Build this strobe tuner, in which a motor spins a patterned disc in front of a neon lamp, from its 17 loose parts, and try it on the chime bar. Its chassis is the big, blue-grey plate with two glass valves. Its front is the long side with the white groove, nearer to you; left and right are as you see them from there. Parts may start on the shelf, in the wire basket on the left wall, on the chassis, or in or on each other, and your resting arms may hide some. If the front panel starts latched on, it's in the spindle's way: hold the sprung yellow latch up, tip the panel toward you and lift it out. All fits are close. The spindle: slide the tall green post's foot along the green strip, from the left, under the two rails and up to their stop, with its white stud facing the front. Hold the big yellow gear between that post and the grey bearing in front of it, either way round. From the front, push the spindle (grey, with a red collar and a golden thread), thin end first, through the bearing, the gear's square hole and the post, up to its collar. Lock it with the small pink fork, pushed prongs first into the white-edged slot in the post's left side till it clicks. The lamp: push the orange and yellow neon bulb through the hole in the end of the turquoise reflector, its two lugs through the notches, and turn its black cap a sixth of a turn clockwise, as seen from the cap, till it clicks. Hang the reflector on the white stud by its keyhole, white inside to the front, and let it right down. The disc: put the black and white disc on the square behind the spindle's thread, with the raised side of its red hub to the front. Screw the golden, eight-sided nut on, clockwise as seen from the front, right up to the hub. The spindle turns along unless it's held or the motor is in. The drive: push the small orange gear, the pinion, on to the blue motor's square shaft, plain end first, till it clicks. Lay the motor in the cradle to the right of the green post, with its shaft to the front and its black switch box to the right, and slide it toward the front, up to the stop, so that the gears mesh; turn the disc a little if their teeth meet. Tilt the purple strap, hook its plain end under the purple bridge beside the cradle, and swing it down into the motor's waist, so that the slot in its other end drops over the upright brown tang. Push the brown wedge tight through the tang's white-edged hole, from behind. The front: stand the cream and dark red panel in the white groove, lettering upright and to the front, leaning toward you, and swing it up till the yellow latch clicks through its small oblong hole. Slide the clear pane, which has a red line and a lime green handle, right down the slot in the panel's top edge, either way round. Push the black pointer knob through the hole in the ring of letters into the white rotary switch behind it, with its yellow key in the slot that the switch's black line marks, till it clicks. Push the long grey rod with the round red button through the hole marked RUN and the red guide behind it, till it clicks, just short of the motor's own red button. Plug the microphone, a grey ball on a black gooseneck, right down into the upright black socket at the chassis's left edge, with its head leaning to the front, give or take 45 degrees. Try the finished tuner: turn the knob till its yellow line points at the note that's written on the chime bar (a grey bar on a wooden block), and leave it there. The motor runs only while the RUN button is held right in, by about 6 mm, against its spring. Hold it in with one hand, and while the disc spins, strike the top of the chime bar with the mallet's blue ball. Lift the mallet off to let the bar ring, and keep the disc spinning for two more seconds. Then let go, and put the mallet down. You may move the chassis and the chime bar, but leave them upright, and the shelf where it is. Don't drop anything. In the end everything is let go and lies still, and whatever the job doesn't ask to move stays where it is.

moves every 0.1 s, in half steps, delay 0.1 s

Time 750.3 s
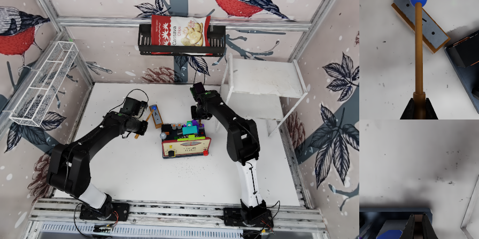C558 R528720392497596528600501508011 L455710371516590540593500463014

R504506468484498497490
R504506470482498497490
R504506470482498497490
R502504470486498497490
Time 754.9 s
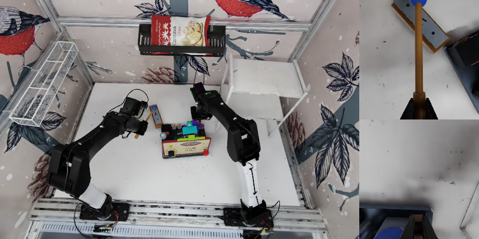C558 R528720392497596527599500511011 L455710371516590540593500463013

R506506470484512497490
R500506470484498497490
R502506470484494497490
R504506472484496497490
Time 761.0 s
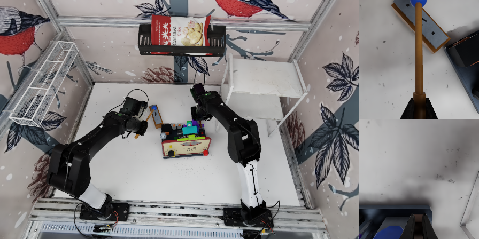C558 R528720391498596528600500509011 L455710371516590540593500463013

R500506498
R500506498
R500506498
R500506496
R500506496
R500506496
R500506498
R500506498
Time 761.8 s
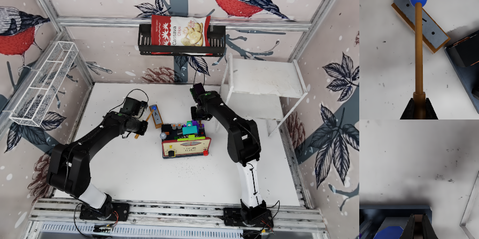C558 R528720391498596527600499509011 L455710371516590540593500463013

R500504498
R500504498
R500504498
R500504498
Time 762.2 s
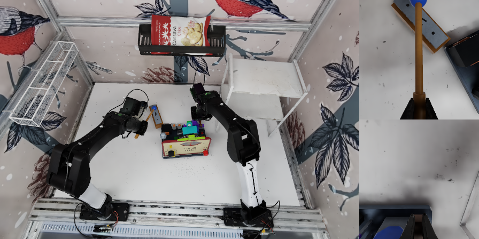C558 R528720391498596527600499508011 L455710371516590540593500463013

R500504498
R498502498
R498500498
R498500498500498500514
R498498498500498500512
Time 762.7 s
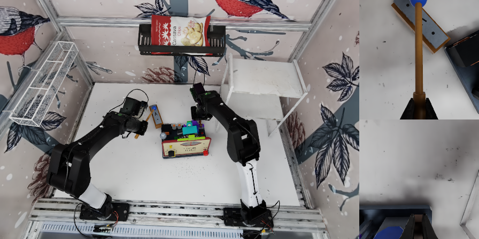C558 R528720391499596527600499508012 L455710371516590540593500463013

R496498498502498500509
R485490521512498503500
R482484531518496505500
R482484531518496505500
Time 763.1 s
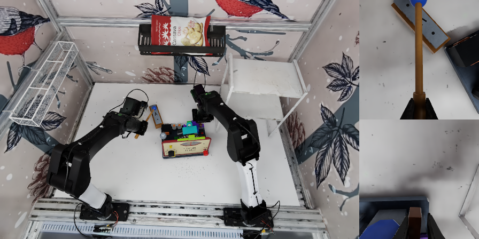C558 R530722387501598519600498507022 L455710371516590540593500463013

R483474527518496505500
R483462523518496505500
R483450521516496505500
R483440517516496505500
R483440517518496505500
R483442519518496505500
R488406505522496505500
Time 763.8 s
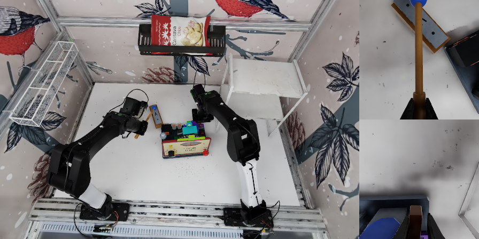C558 R530722387501598519600498507022 L455710371516590540593500463013

R491370488526494503500
R496332468534494502500
R499350490538496504500
R510340501550500503500
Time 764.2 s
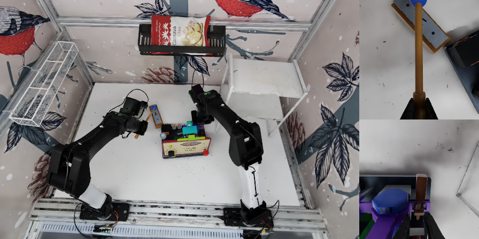C558 R528710376501598517599497512022 L455710371516590540593500463013

R524350493560502499500
R532350468570504494500
R528354468578504494500
R521360487586506497500
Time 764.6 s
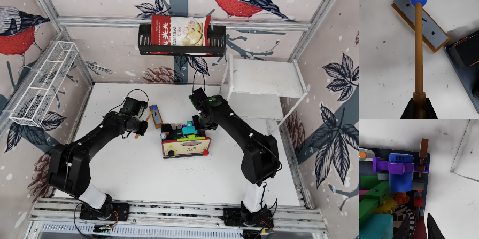C558 R530699361502596527598493517022 L455710371516590540593500463013

R519382511582510499500
R521406511582514499478
R518414505586516499478
R518422505576516500493
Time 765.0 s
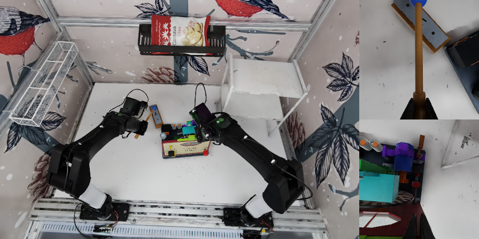C558 R531693352504588547597486518004 L455710371516590540593500463013

R518434499574518500500
R520456491572520500500
R518456501568520502500
R511450509575524510500
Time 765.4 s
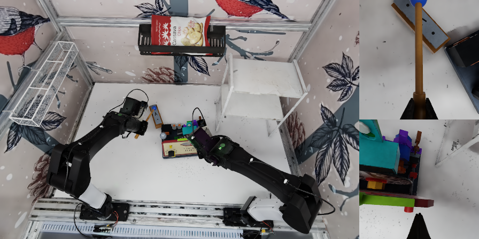C558 R533699339510578562594472520000 L455710371516590540593500463013

R505446518581526516500
R503458512579526518500
R503468514577526520500
R497470520577528524500
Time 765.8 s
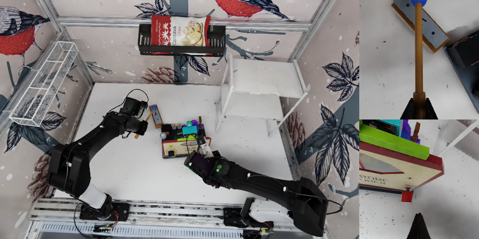C558 R535707333514564575592463514000 L455710371516590540593500463013

R495480518576528526500
R491464527566526528500
R490472529560524531500
R486474531558524533500
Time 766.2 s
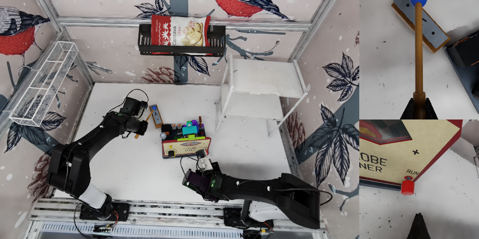C558 R536715330518552584591459506000 L455710371516590540593500463013

R485486527554520529500
R483484527550520529500
R480464529548518533500
R478458533546516534500
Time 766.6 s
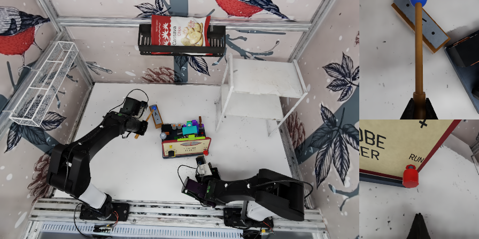C558 R537723329521545587590457501000 L455710371516590540593500463013

R480456535544516532500
R482460537542516528500
R482458537540516528500
R484456537540514528500
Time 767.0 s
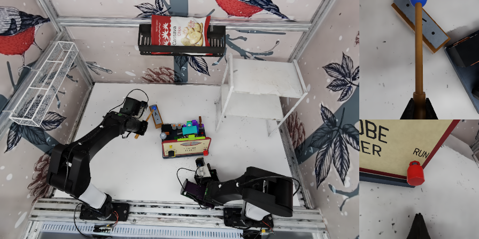C558 R536727329520542588591459499000 L455710371516590540593500463013

R486454535539514526500
R486454535537514524500
R486452537537516522500
R488446535535516522500
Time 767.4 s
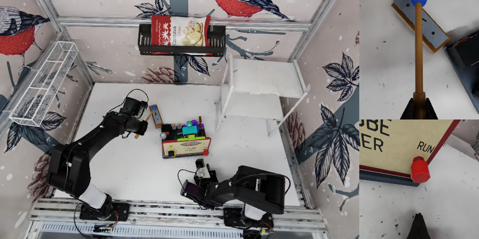C558 R535729330519541589592461498000 L455710371516590540593500463013

R490442533535514520500
R490440533535514520500
R492440531533514520500
R492440531533516520500
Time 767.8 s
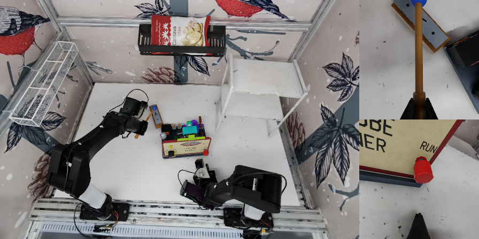C558 R535730330519540590592461498000 L455710371516590540593500463013

R494440530531516518500
R492444529531514518500
R489450523527510519500
R489458517523508515500
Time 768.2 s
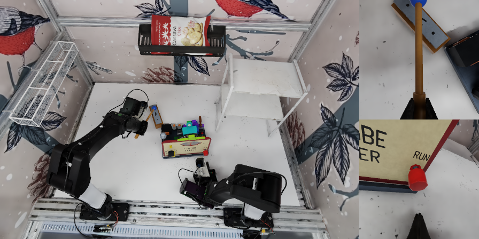C558 R535726332521534592593465492000 L455710371516590540593500463013

R493468510517506511500
R496482506510504505500
R500492504
hold
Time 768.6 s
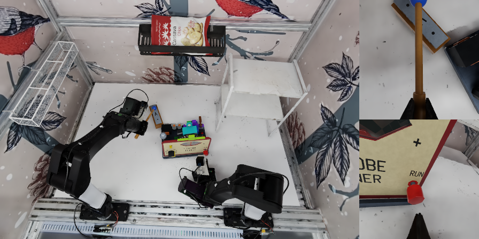C558 R534722334522528593594470487000 L455710371516590540593500463013

hold
R500504498
R502504498
R502504498
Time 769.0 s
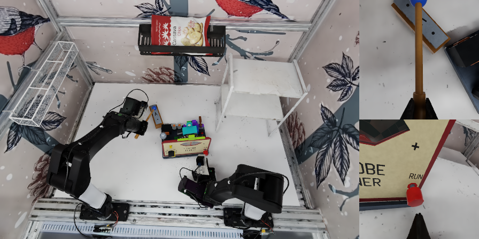C558 R533722334522528594595471486000 L455710371516590540593500463013

R502504498
R502504498
R502504498
R502504498
R502504498
R500502506
R499502516498500502500
R497500524
R491500525498498508500
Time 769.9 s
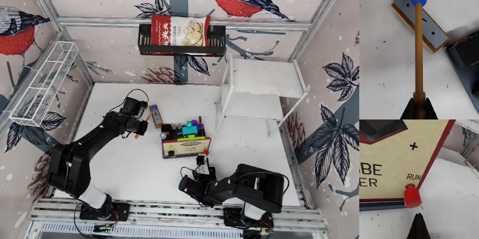C558 R535722336524527593594469485000 L455710371516590540593500463013

R487502519498496506500
R485504519498496506500
R485506519498496506500
R487508521498496504500
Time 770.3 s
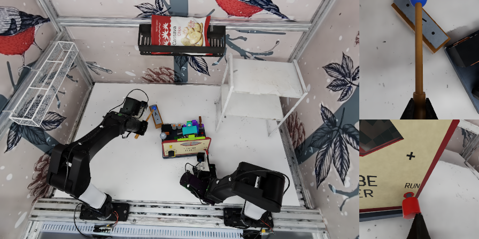C558 R535721338524527593594470484000 L455710371516590540593500463013

R487510521498496504500
R487508519498496506500
R487508513498496506500
R486508509498496506500
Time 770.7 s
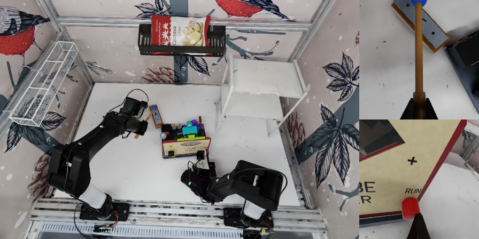C558 R535721340524526593594468485000 L455710371516590540593500463013

R486508509498496508500
R486508509498496508500
R486508509499498510500
R486508509496498508500
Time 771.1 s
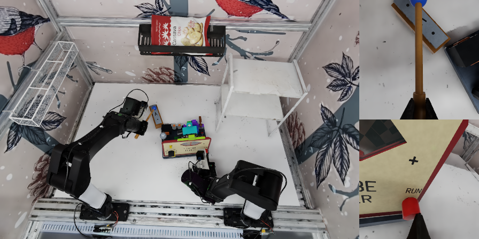C558 R535721340524526593594468485000 L455710371516590540593500463013

R486508509496498508500
R486506509496498508500
R486508509496498508500
R486508509496498508500
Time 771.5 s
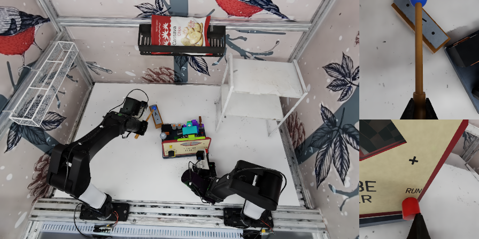C558 R535721340524526593594468485000 L455710371516590540593500463013

R486508509496498508500
R486508509496498508500
R486508509496498508500
R486508509496498508500
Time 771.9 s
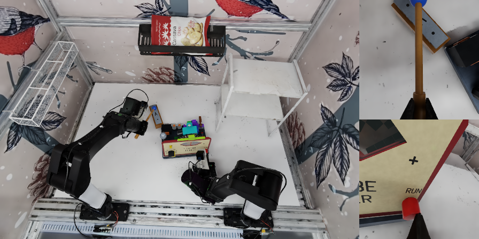C558 R535721340524526593594468485000 L455710371516590540593500463013

R486508509496498508500
R486508509496498508500
R486506509496498508500
R486508509496498508500
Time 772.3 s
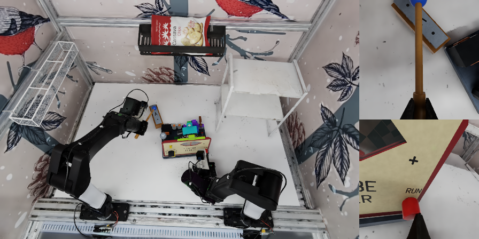C558 R535721340524526593594468485000 L455710371516590540593500463013

R486508509496498508500
R486506509496498508500
R486508509496498508500 L502518500
R486508509496498508500 L504536500
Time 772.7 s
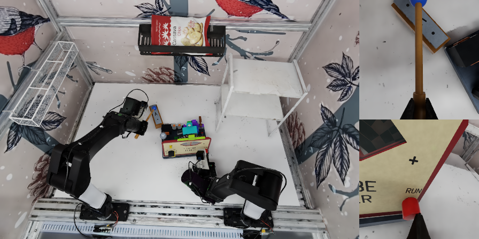C558 R535721340524526593594468485000 L455710371516590540593500463013

R486508509496498508500 L504564500
R486508509496498508500 L504586500
R486508509496498508500 L504600506
R486508509496498508500 L507576510
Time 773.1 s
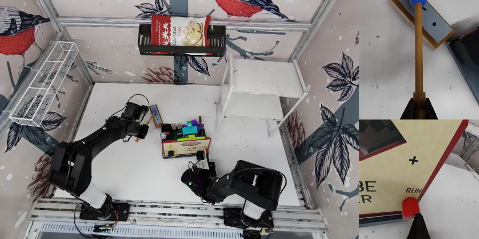C558 R535721340524526593594468485000 L455721369516591539593500462014

R486508509496498508500 L507542512
R486508509496498508500 L502532498
R486508509496498508500 L497484490492500502490
R486508509496498508500 L497440488492500502490
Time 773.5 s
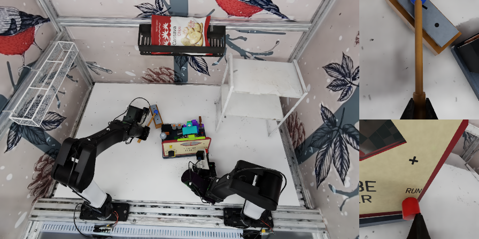C558 R535721340524526593594468485000 L456722372517589543593500462014

R486508509496498508500 L497416488492500502490
R486508509496498508500 L497404490
R486508509496498508500 L497436488
R486506509496498508500 L495474482494500502490
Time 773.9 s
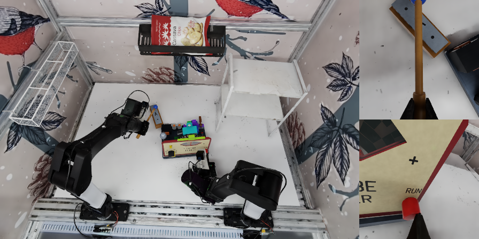C558 R535721340524526593594468485000 L457709373518588543593500462013

R486506509496498508500 L493500482492500502490
R486508509496498508500 L497502488494500502490
R486508509496498508500 L498498492
R486508509496498508500 L500498496
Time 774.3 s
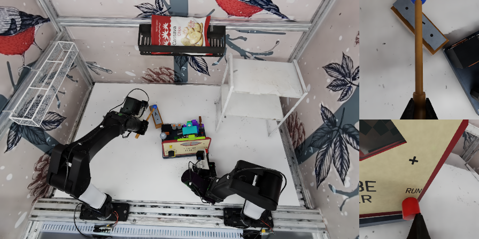C558 R535721340524526593594468485000 L456709371517590541593500462013

R486508509496498508500 L500496498
R486508509496498508500 L502496500
R486506509496498508500 L502494502
R486506507496498508500 L502494502
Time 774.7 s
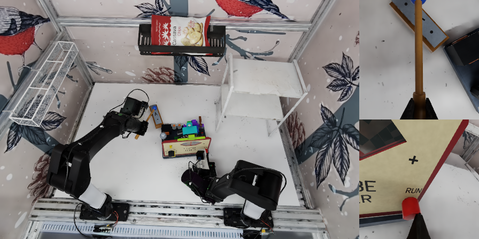C558 R535721340524526593594468485000 L456710370516590539592500462013

R486506507498498508500 L500494504
R486506507498498508500 L500494504
R486506507498496508500 L500494504
R486504507498496508500
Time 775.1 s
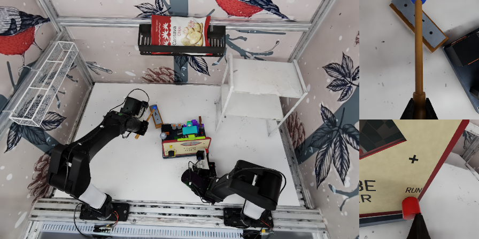C558 R535721340524526593594468485000 L456709370516590540592500462013

R486504507498498508500
R486504507498496508500
R486504507498496508500
R486504507498496508500
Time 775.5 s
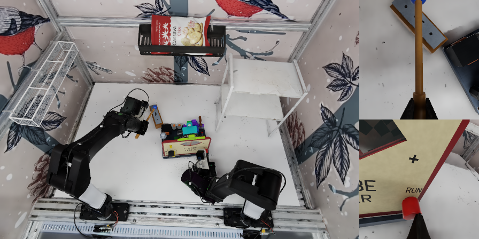C558 R535721340524527593594468485000 L456709370517590540592500462013

R486504507498496508500
R486504507498498508500
R486504507498498508500
R486504507498498508500
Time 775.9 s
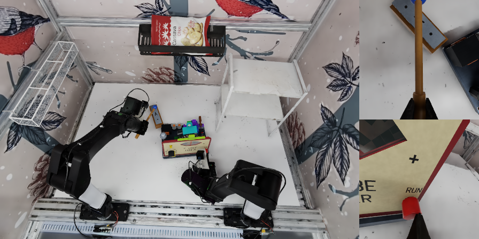C558 R535721340524527593594468485000 L456709370517590540592500462013

R486504507498498508500
R486504507498496508500
R486504507498498508500
R486504507498498508500
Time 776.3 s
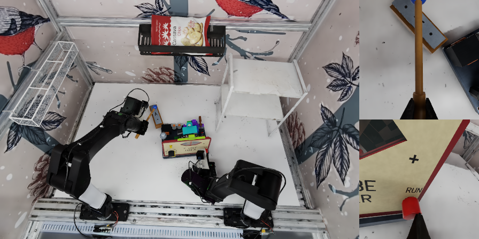C558 R535721340524527593594468485000 L456709370517590540592500462013

R486504507498496508500
R486504507498498508500
R486504507498496508500
R486504507498498508500
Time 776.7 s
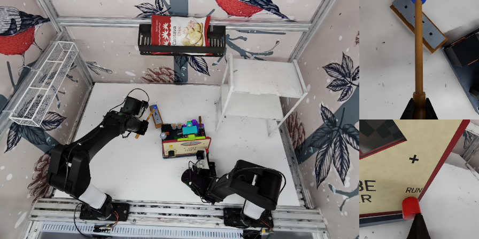C558 R535721340524527593594468485000 L456709370517590540592500462013

R486504505498498508500
R486504507498498508500
R486504507498498508500
R486504507498496508500
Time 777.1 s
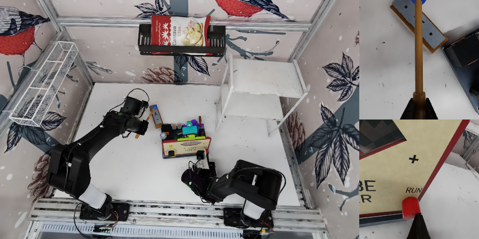C558 R535721340524527593594468485000 L456709370517590540592500462013

R486504507498496508500
R486504505498496508500
R486504505498496508500
R486504505498498508500
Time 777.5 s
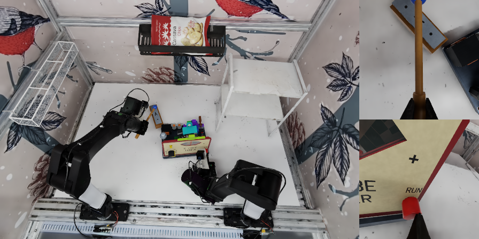C558 R535721340524527593594468485000 L456709370517590540592500462013

R486504505498498508500
R486504505498496508500
R486504505498496506500
R486504505498496506500
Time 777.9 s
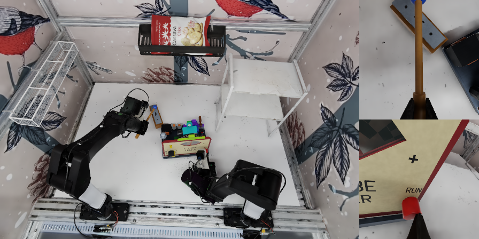C558 R535721340524527593594469485000 L456709370517590540592500462013

R486504505498496506500
R486504505498496506500
R486504505498496506500
R487504489498496506500
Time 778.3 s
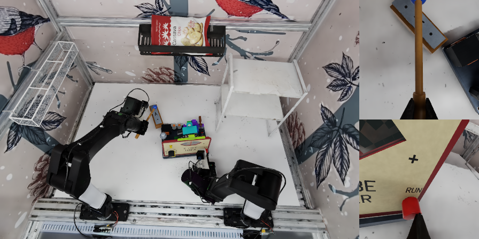C558 R535721340524527593594469485000 L456709370517590540592500462013

R487504477498496506500
R488504467498496506500
R490500472498498506500
R497494474
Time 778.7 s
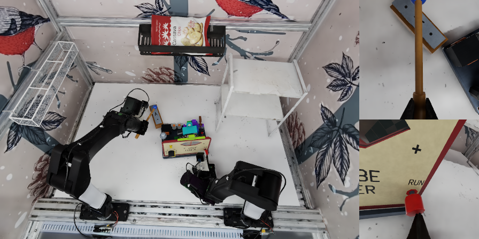C558 R534723338523529593594470487000 L456709370517590540592500462013

R501494476
R501494474
R503492474
R505490476
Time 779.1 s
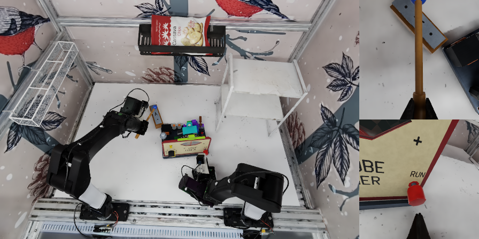C558 R534724334522531592595471488000 L456709370517590540592500462013

R505488476506502500500
R505486482508502498500
R505484488508502498500
R506482492510502497500
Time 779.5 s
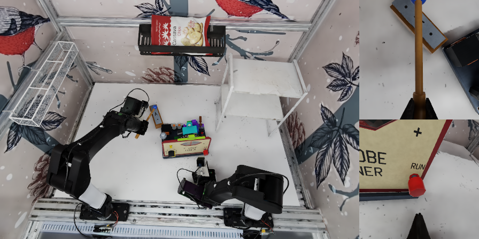C558 R534724332522533592595472488000 L456709370517590540592500462013

R504482494510500497500
R502480496510500497500
R502480496510500497500
R502484498508500498500
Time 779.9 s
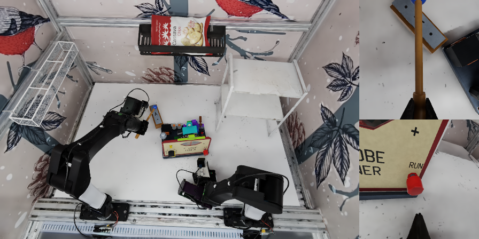C558 R534723331522531593595472487000 L456709370517590540592500462013

R502490498
R502494500
hold
hold
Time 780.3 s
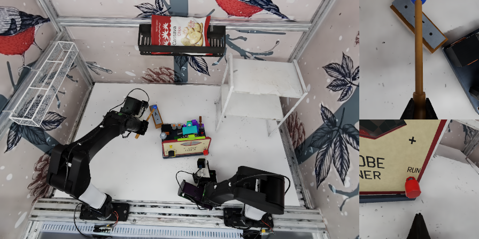C558 R534722331522528593595471486000 L456709370517590540592500462013

hold
hold
hold
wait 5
R502504492498500500540 L491518519502486500490
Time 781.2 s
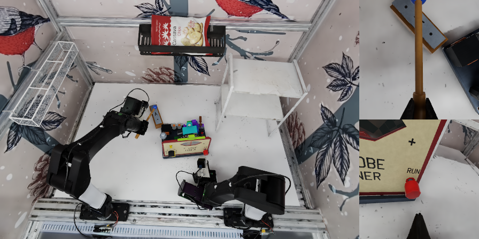C558 R534722331522528593595471486000 L456709370517590540592500462013

R501502484500500500540 L484534537506472498490
R503502476500500500530 L479550553508460498490
R501500476500502502506 L475568561508454498490
R503498486 L469584560506452500490
